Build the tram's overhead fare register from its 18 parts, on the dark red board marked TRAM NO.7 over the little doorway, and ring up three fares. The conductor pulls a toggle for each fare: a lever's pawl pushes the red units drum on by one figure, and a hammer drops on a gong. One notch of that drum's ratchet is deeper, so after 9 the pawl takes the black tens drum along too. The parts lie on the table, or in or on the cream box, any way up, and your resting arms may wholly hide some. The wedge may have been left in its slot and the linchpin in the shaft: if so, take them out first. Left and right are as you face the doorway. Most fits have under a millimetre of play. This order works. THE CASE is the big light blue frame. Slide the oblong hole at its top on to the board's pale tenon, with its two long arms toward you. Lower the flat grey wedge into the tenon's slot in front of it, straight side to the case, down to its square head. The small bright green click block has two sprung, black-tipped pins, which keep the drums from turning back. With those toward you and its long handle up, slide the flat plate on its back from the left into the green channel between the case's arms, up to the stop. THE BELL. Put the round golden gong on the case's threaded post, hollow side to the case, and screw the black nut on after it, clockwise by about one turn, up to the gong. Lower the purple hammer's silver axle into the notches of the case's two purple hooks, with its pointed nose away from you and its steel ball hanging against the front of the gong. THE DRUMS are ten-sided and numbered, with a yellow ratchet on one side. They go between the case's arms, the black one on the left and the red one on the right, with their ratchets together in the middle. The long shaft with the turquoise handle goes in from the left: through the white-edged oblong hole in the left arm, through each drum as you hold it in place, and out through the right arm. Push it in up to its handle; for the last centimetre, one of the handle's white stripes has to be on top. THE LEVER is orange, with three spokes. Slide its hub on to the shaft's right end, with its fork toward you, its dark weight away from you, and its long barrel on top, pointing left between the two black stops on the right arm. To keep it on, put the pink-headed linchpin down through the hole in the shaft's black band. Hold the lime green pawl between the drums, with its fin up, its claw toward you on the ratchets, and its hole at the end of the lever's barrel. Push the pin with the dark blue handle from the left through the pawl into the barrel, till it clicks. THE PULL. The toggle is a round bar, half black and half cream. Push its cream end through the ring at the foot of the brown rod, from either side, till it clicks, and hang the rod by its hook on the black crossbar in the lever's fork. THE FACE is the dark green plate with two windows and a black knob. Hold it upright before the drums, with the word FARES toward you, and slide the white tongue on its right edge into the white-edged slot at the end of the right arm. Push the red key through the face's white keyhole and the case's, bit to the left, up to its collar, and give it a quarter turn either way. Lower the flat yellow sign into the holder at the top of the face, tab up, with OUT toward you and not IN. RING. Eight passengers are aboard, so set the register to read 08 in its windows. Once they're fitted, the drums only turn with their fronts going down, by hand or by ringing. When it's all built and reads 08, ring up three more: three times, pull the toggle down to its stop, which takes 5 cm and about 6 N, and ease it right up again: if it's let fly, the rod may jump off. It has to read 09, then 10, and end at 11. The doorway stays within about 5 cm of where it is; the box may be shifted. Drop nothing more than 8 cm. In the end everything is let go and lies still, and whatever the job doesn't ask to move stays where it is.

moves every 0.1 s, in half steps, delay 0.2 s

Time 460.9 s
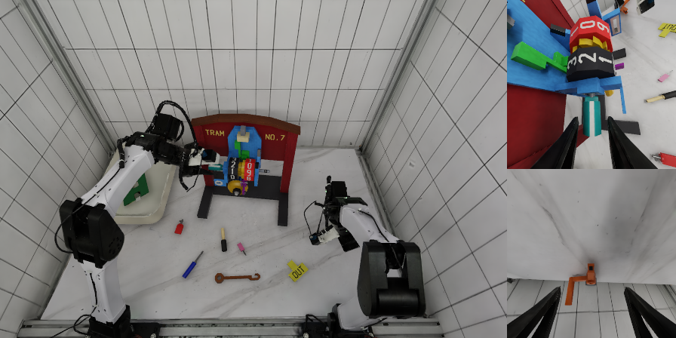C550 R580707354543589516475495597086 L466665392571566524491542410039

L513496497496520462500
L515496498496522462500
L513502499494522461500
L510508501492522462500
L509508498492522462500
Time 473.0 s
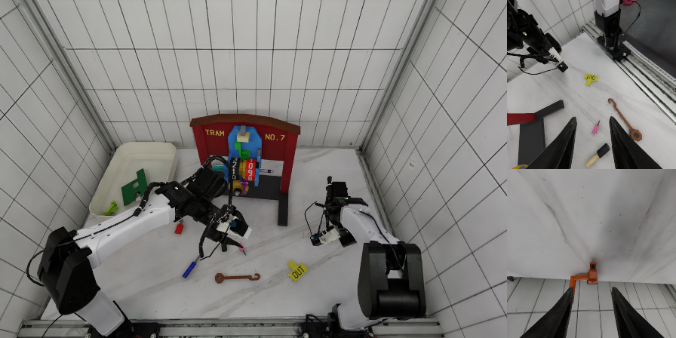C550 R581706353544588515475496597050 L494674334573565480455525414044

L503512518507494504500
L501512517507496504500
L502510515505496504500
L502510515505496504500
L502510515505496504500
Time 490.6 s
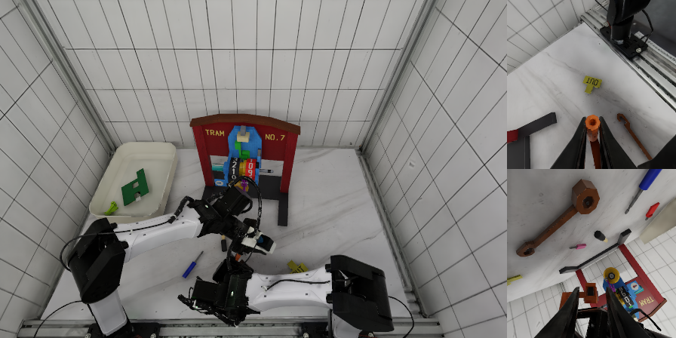C550 R486694329495559581417452530034 L509689332572567482455525414016

hold
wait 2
R500488479
R500476463498498499500
R501464452495502511500
R500452454491508525500
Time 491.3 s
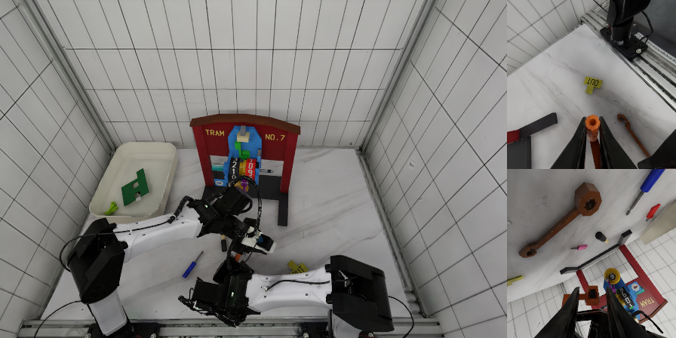C550 R486695327495559580417453530034 L509689332572567482455526414016

R505458476488514536500
R504470495486518544500
R500482506485518548500 L507480506500496494490
R499492512484516550500 L511458513499494487490
R494494515484514550500 L525436528498486477490
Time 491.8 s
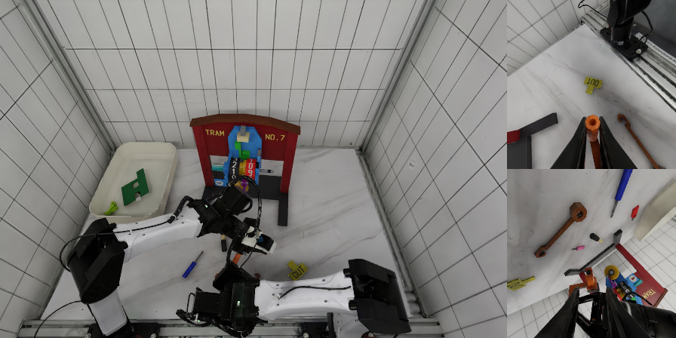C550 R486688321487562577427441535034 L509689332572567482455526414016

R486490515486510550500 L535420539498480470490
R480486511490508545500 L532424540498478470490
R480484513492506545500 L536422549495474467490
R481480517490508549500 L539420554494472463490
R483482516493506542500 L532430548494476469490
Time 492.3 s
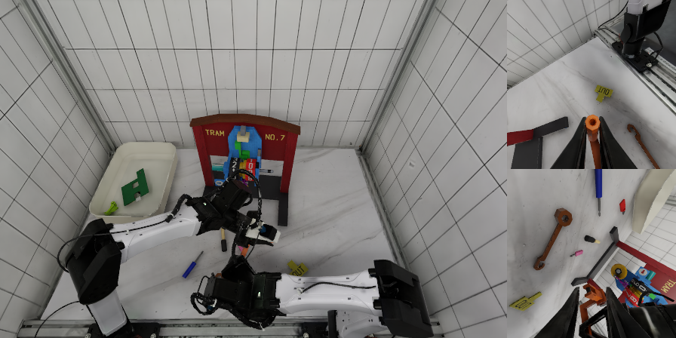C550 R487688323477564573447429545034 L514681336581558487465529411016

R481474517493506546500 L534424551493474465490
R478470519494504550500 L533418553490474462490
R483474516495504542500 L526428547493478467490
R483464518497504549500 L522426548491478464490
R480458521498502553500 L522422548488478461490
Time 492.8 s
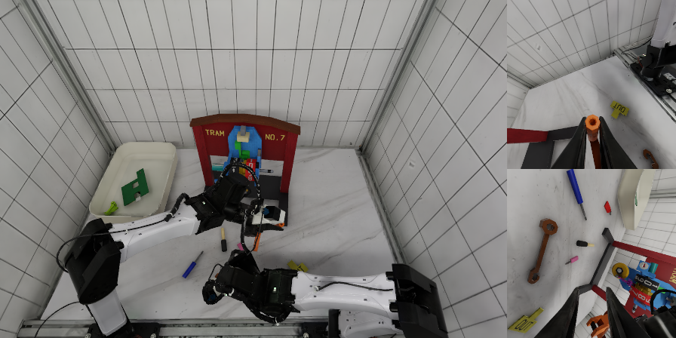C550 R488686327466561572465421550034 L521669343591541496483528406016

R486452527500502560500 L522412548487480457490
R486442529501502565500 L518410547486480454490
R486430527504500568500 L513410543484484454490
R486424527508498569500 L509412542482484451490
R493418525512496568500 L502410538480488451490
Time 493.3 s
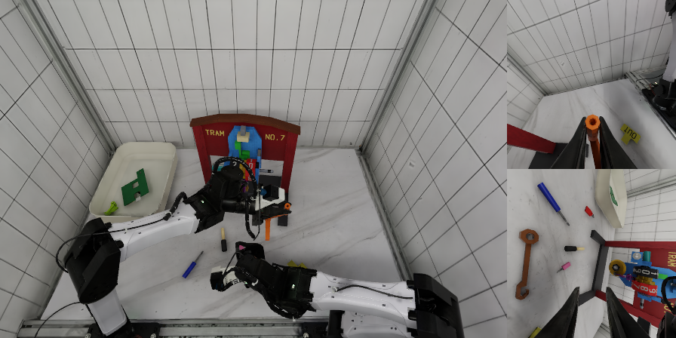C550 R489682331453551572489415552034 L524655349598520503499523403016

R497414524514496568500 L499410535481490449490
R504406522519494567500 L490408528479494448490
R509400521523494567500 L483406522478498446490
R517394515527492566500 L473404513478504444490
R524390511530492564500 L467406507478506444490
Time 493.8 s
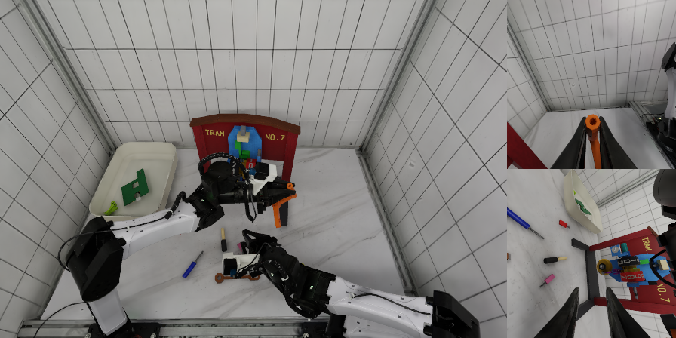C550 R493674336441528575518414547034 L525637352600492506507511401016

R532386505535490562500 L462416502480510447490
R537384500540490559500 L461426499480510451490
R543386489543490555500 L461444498483512458490
R549388482546490552500 L463456500483510464490
R553388473551490547500 L466470503485508471490
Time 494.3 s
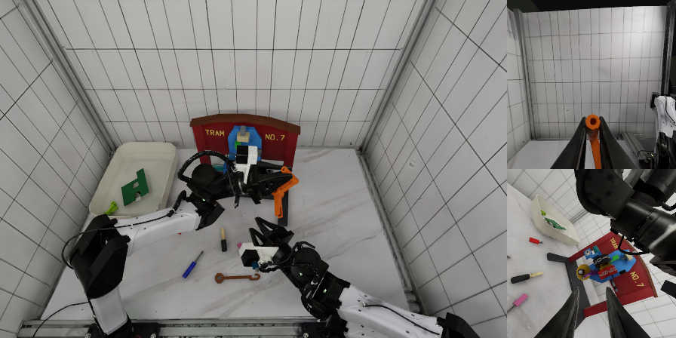C550 R500662340437501577542416535034 L521620350594465500501500400016

R559390469554492544500 L471480507486506477490
R540410468543490533500 L480496513486502484490
R537418463542492528500 L490510520486498490490
R534426460539492523500 L495518526487496494490
R534442466534494520500 L500524529486494498490
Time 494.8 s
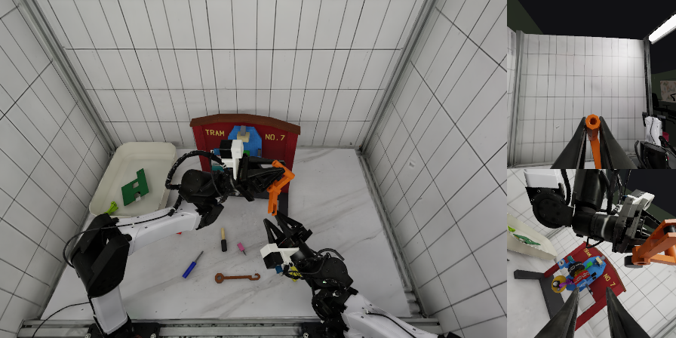C550 R510649338439466572561422515034 L515610346586449493491498400016

R532448467533496515500 L502528532488492499490
R528452468530496512500 L504528532487492501490
R523458469528496512500 L502526530487492501490
R518466474522496510500 L502516523490492499490
R509470484516496509500 L498504514494494498490
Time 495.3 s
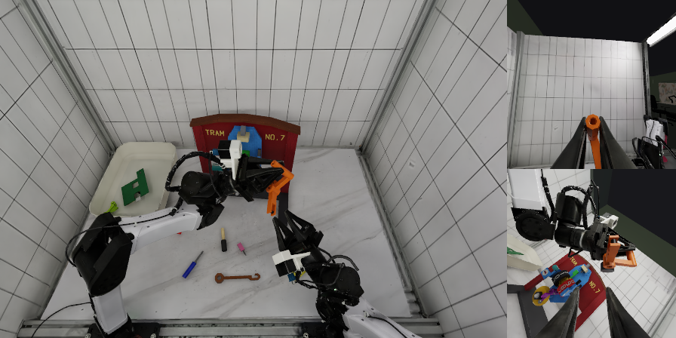C550 R516642334442450564567426503034 L515611347585448493490496401016

R500472492510496507500 L498496508
R496474499507498506500 L499496502
R496470501507498506500
R496462501509498507500
R498460499510500507500
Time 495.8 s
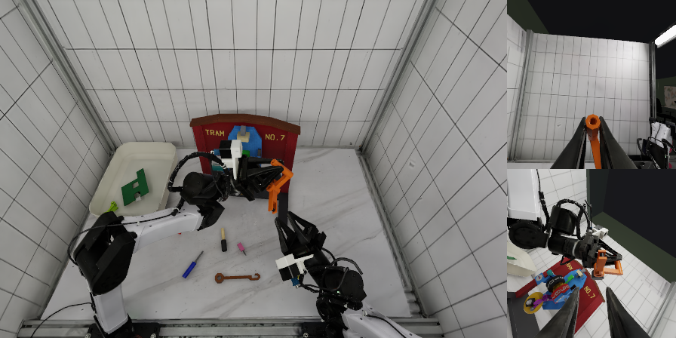C550 R517640333441446560568427500034 L515613349585448498493492401016

R501464496510500507500
R502468494509500507500
R502470494509500507500
R502470494509500507500
R504472495509500507500
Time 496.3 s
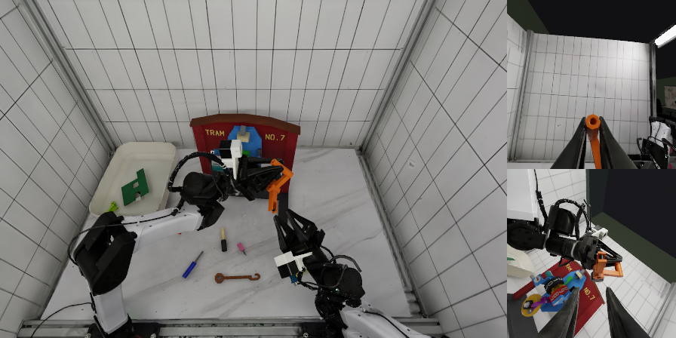C550 R516638333442445560568427499034 L515612350585447498493492401016

R503476497507500506500
R503486497
R502494499
L499498498
L499498498
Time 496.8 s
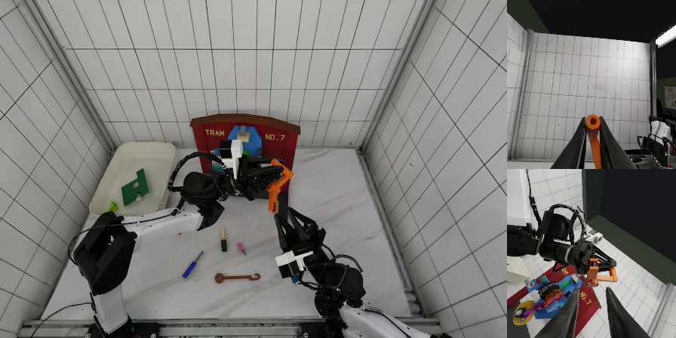C550 R516635333443441557570429497034 L515613350585448499493492401016

L499498498
L499498498
R499498510497498497515 L499498498
R497494518495496496515
R488492520495494496508
R479496517493492496500
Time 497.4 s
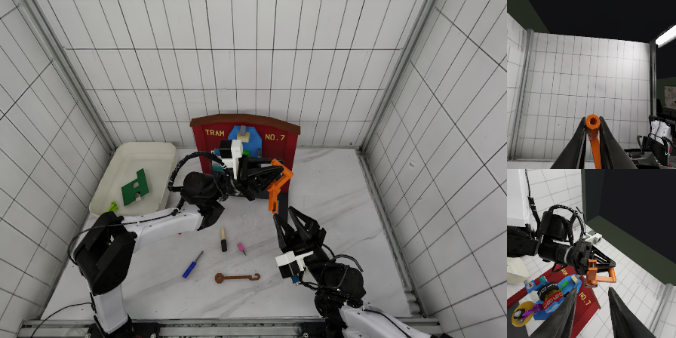C550 R516634333443441557570429496045 L515613350585448499493492401016

R472502517493492494500
R474498518493494496500
R474496518495494496500
R477494516495494496500
R479498517495496496500
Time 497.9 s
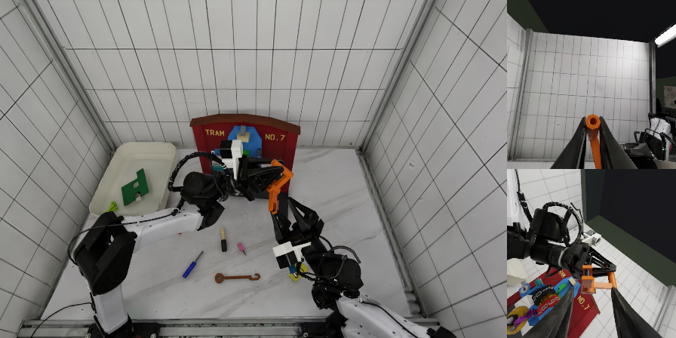C550 R514630336442442557570429497048 L515613349585448498493492401016

R482496512
R485502508
R490506506
R493510504
R493510504
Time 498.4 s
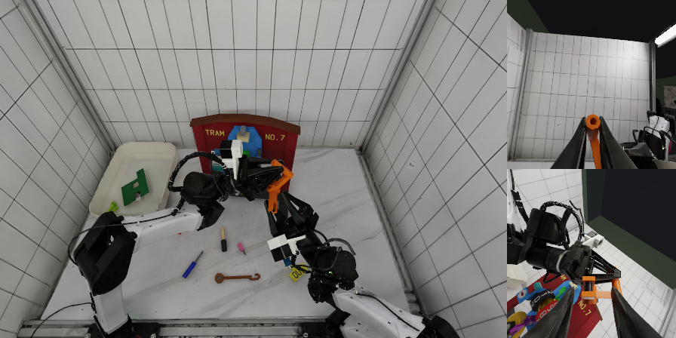C550 R511628339441442557570428499048 L515613349585448498493492401016

R493510504
R495510505
R495508503
R497504503
hold
hold
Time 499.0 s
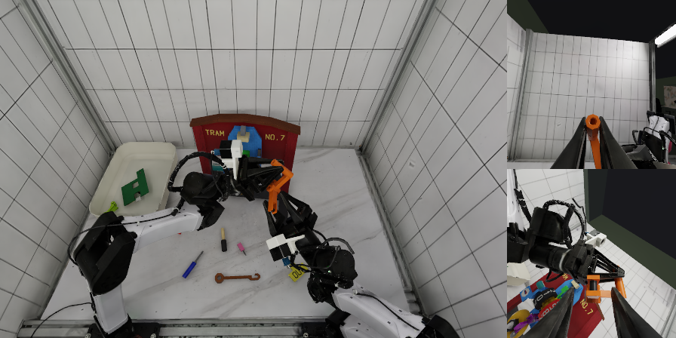C550 R511630339440444558569427500048 L515613349585448498493492401016

hold
hold
R501498498502500501460
R501498498502500501460
R501498498502500501470
R500502500500500500487
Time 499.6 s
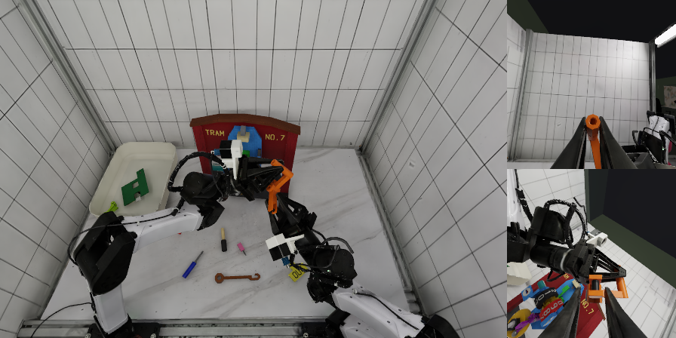C550 R511630340440444558569427500022 L515613349585448498493492401016

R500502500500500500488
R500502500500500500488
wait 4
L500498500501500498522
L500498500501500498522
L500498500500500500519
R504494495 L505506504
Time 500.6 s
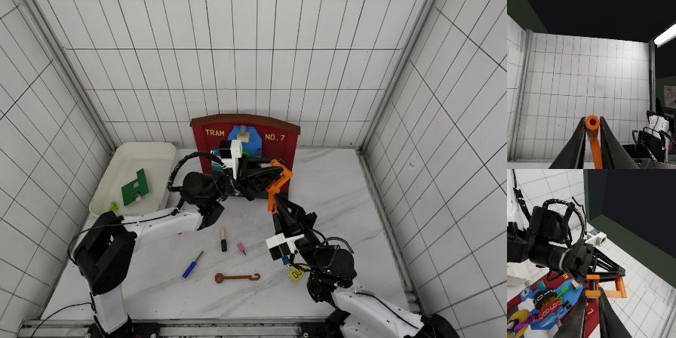C550 R510630340440445558568427501013 L514612349585447498493493400027

R507490491 L507510504495500505500
R506490493 L507510504495500505500
R506490493 L505510504495500503500
R504490493 L505508504
R504490493 L504506501
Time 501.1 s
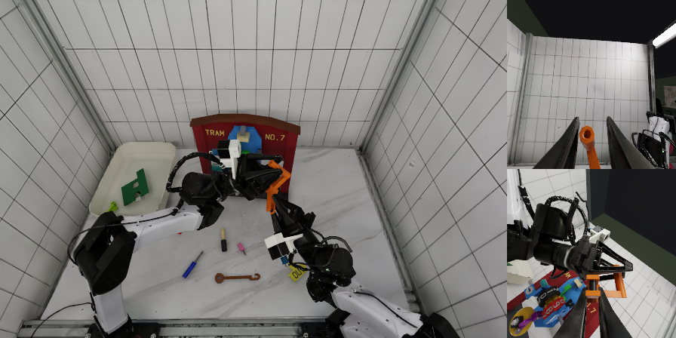C550 R510631340439446558568426502013 L514612349584446498493494400036

R504492495 L504506501
R503494497 L502504501
R502496499 L499504502
hold
hold
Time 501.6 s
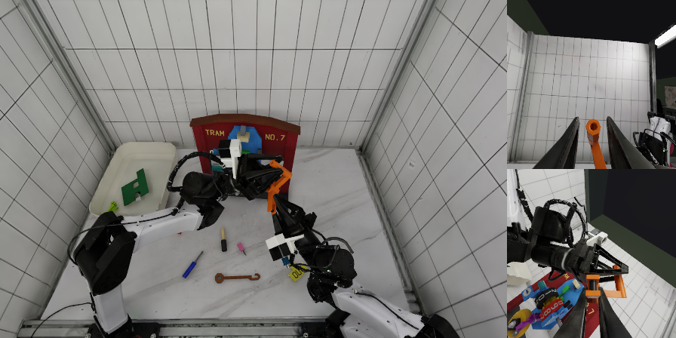C550 R510630339440444558568427501013 L514612350585447498494493400036

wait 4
L482512497
L464520494
L445506510501498504500
L428476528506494508500
L438460522509496507500
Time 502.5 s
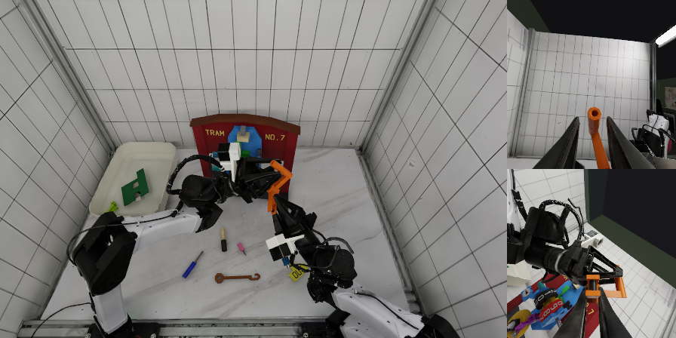C550 R510630339440444557569427501013 L513616350586448500494490401036

L456460531508492515500
L477468545506488524500
L490480545504488524500
R505496505502502494490 L482490557506482531500
R511492513501504490490 L478502564506480537500
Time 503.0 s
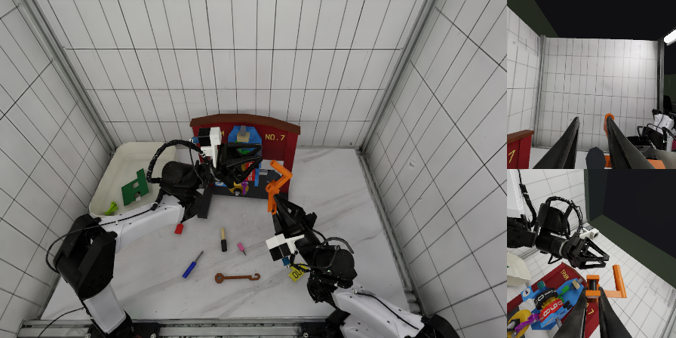C550 R510630339440444557569427501013 L502609358588453506503493400036

R509494513501504490490 L484506551506484531500
R505492518500502484490 L475514553507484535500
R502492521500502477490 L470526554508486540500
R501492519500500479490 L471518544507488533500
R504498524497502472490 L461524543507490535500
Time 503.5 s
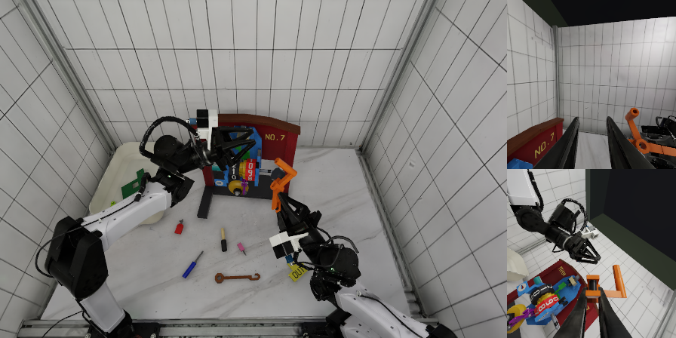C550 R514629341440446559566425498013 L498610371594469517516495401036

R504508532495500465490 L460538541506492537500
R504510532495502467490 L465530530505494533500
R504522537491500464490 L455534529507496533500
R507534541487498457490 L451544526504498537500
R510532540488498461490 L455538519504500530500
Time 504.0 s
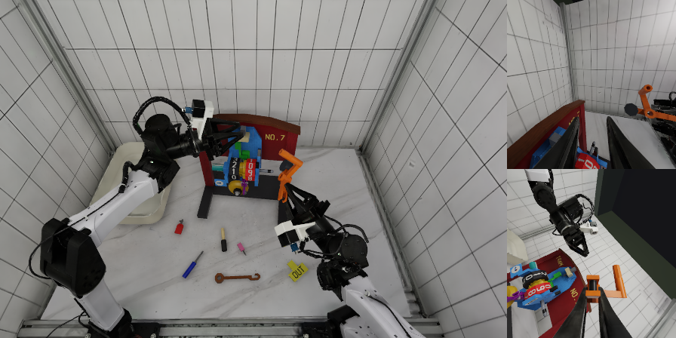C550 R517628346436455562553416494013 L490614381596488527527501404036

R512542547485496463490 L451542518504502530500
R511558551482494462490 L451550513502504530500
R513562551482494462490 L451548511500506529500
R517564552482492466490 L450550509499506527500
R516564548484488469490 L453556506497508524500
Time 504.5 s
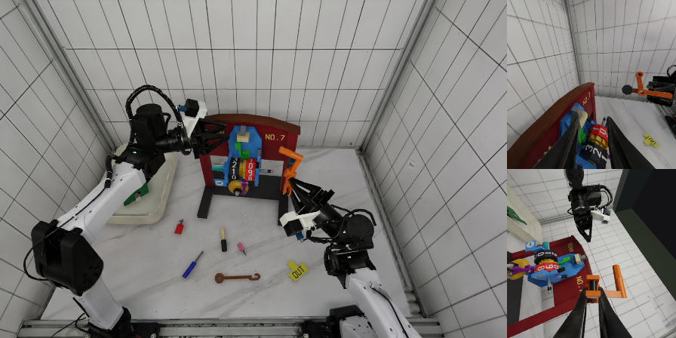C550 R522633354430472566536407498013 L481620386595504530530506405036

R518568553484488469490 L451566503494510523500
R513550537488488476490 L464556502495510517500
R507550533487486478490 L459556499494512515500
R507554535487484480490 L454558493494514515500
R511562543485484479490 L448556494494516515500
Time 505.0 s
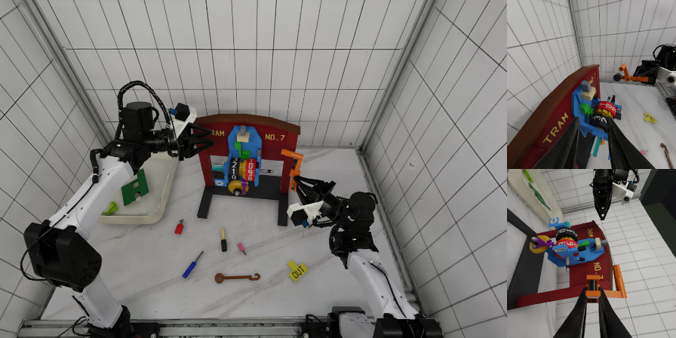C550 R527646366427493568518402510013 L470628388593519532531509405036

R503562540484484483490 L445568495492516512500
R491556533485484486490 L452578493490518507500
R480548528487482486490 L453586489488520505500
R483530518490484491490 L470564489491518502500
R475520516493488494490 L485570494490518499500
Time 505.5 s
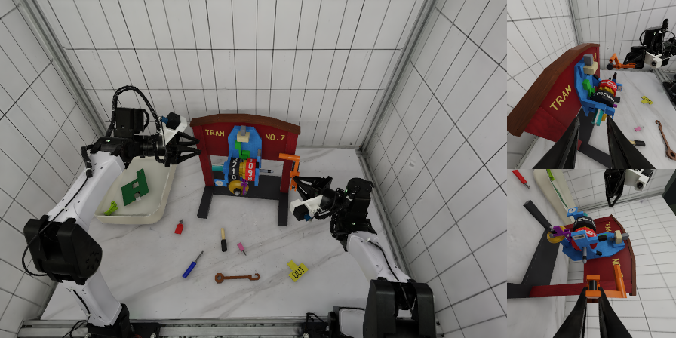C550 R529657374423507564507402519013 L459638389591530529528509404036

R465512513495490496490 L500568500493516496500
R462508516496490499490 L503570505493516494500
R472506517496494499490 L501562504493512494500
R480504519 L507554506494510492500
R483500518 L512542503496510491500
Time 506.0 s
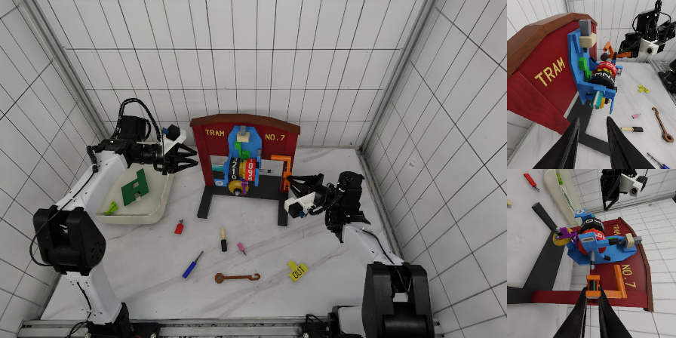C550 R525662377420513559501403522013 L455653390591535522522504403036

R480498519 L515536506498510491500
R483498518 L517534507498510491500
R485496517 L517532505496510491500
R490492512 L518526501496508491500
R493492510 L523522498496508491500
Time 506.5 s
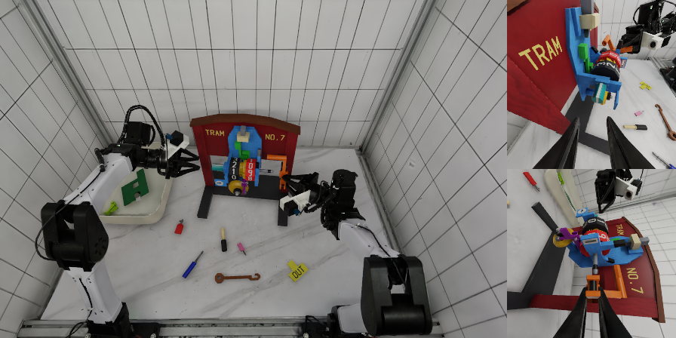C550 R522663380420514559500403524013 L455659392591536521521503402036

R493490509 L528520497496508491500
R493492509 L527516499496508493500
R494492507 L523514500496508493500
R495494505 L515514500494506492500
R496498501 L511514499494506492500
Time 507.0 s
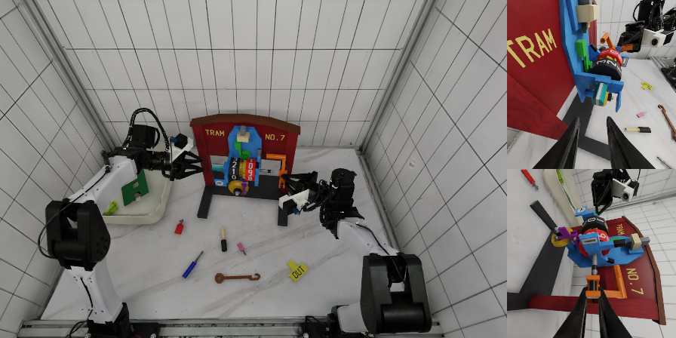C550 R522663380421514559500403523013 L457662392591535520520504402036

R496500499 L509514498493506494500
L509516496493506494500
L509516496493506494500
L507512496493506494500
L508506494495506495500
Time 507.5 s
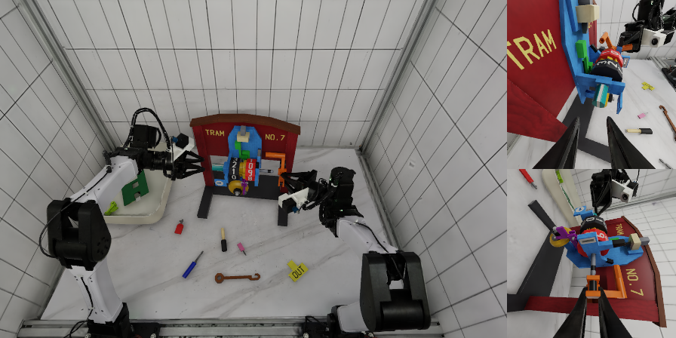C550 R521663381420514559500403523013 L458662392592534520520504402036

L504500495497504495500
L503496497
L501496498
hold
hold
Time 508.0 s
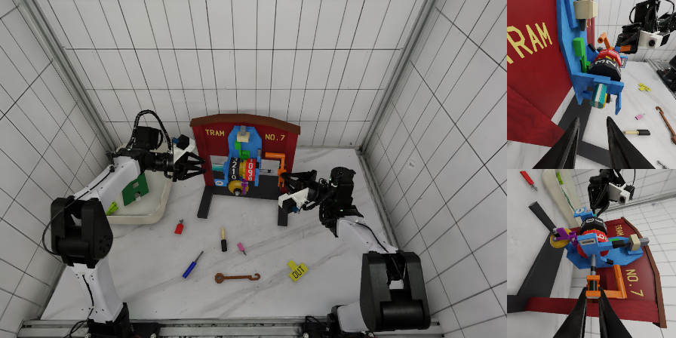C550 R521662381420513558501403523013 L459664392593532517517501402036

hold
R498500501 L504500501501506502463
R496500501 L508500500501512502463
R494500500 L513498499501518502484
R496500501 L514494496502522501500
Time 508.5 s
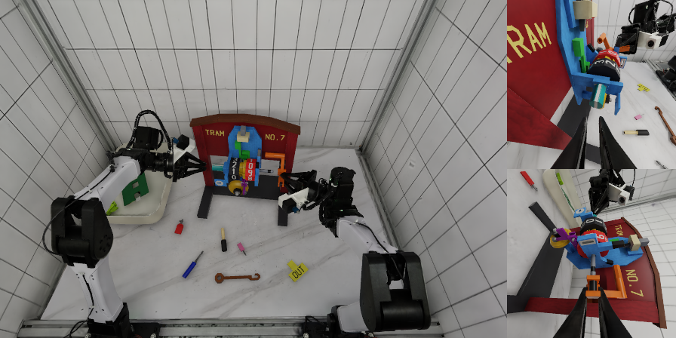C550 R521662381420513558501403523013 L459664392593532516517500401015

R495500503498502501490 L513494489502524501500
R497500503 L513494485502524501500
R496500505 L512496480499518502500
R496502505 L512498478498512501500
R498502506 L512496480498506499500
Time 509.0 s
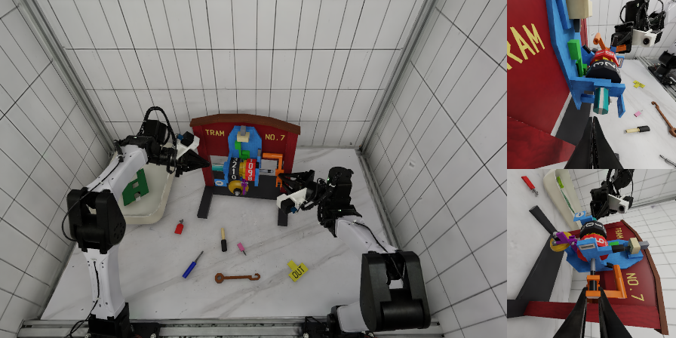C550 R519662380419513557501403524013 L462664394594533506506502400000

R498502506 L512492487
R502502507 L507492491
R502502507 L502490492
R504502507 L500486494
R504502507 L500486494
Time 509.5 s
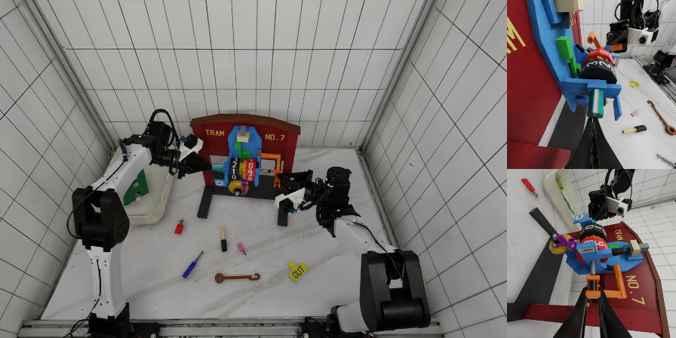C550 R518662380418513556501403524013 L465665392594533501501500400000

R504502507 L500486494
R504502507 L500486494
R505502505 L500486494
R503500503 L500486494
L500486494
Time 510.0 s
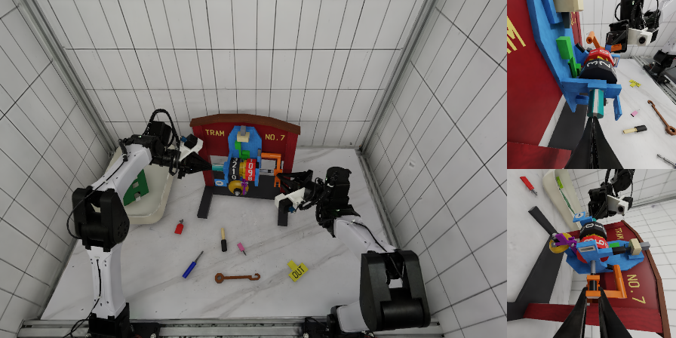C550 R518662381419513557501403524013 L465665392594533501501501400000

L500486494
L499488496
L501490496
L501494498
hold
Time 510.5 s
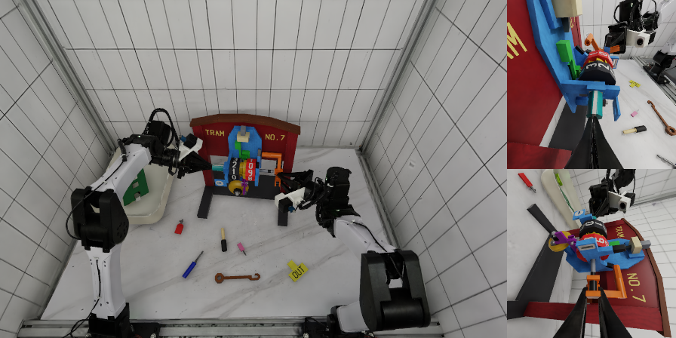C550 R518662381420514558501403524013 L465664392594533501501501400000

hold
hold
R500500500
R498500499
hold
R496500501
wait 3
R498500501
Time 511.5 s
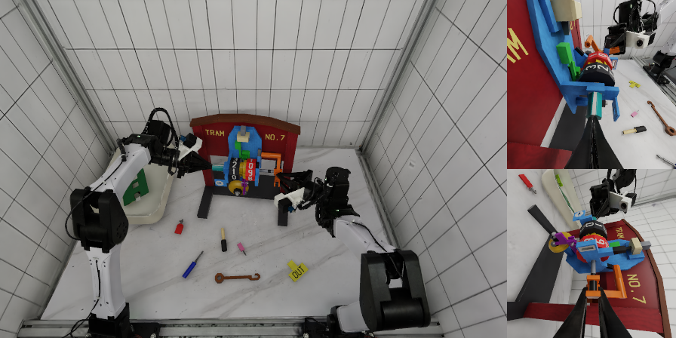C550 R518662381420514558501403524013 L465664392595533501501502400000

hold
R498500501
R498500501
hold
R498500501
R498500501
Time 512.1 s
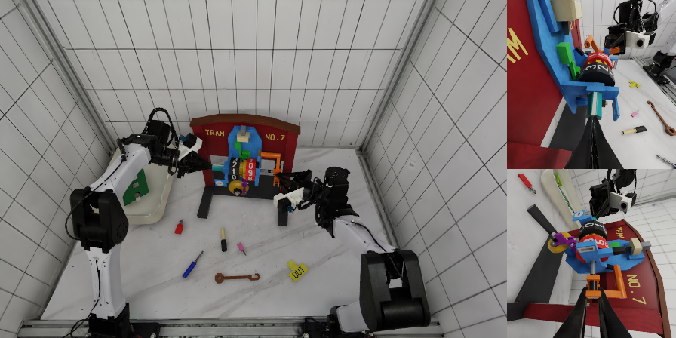C550 R517662381420513558501403524013 L465664392595533501501502400000

R493500502
R489500503
R485500502
R485500502
R491500502
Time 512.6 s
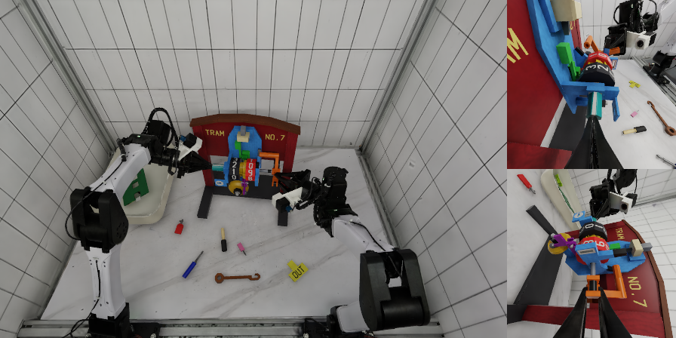C550 R516662381420514558501403524013 L465664392595533501501502400000

R496500501
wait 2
R491500502498498501490 L502500499
R483498501493498502490 L505502497
R476498504491500502490 L505500497
R475498501489500501490 L503502497
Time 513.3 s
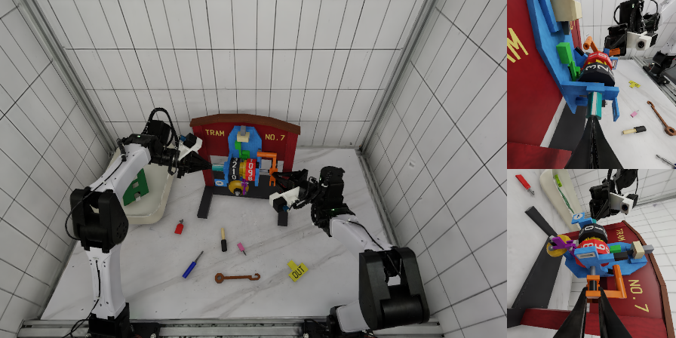C550 R514662382419514558501403525013 L465664392595533501501501400000

R479500502487502501490 L503502497
R481502503487502501490 L503502497
R485502502489500501490
R489502501489500501490
R491500502489500501490
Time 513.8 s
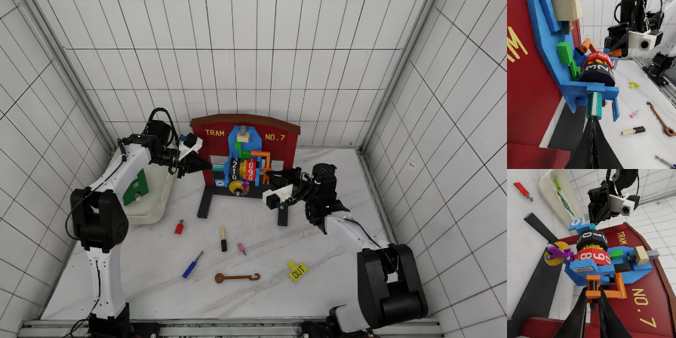C550 R509662382419516557502404529013 L465664392595533501501500400000

R492500500489500501490
R490500499487500501490
R488500499487500501490
R485500500488500499490
R488500499492500500490
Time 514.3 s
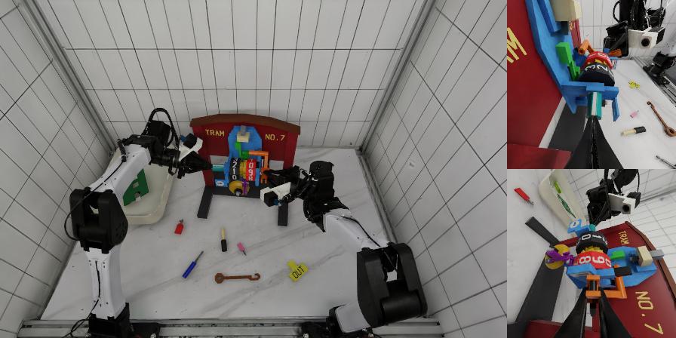C550 R508662383419518556503406535013 L465664391595532501501501400000

R490502499
R492502498
R492502498
R492502498
R492502498
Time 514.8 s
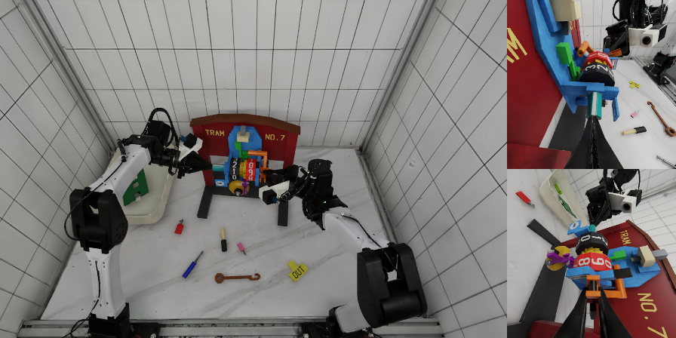C550 R507662383420520556503407538013 L465664392595532501501502400000

R494502498
R494500498
R496500499
R496500499
hold
hold
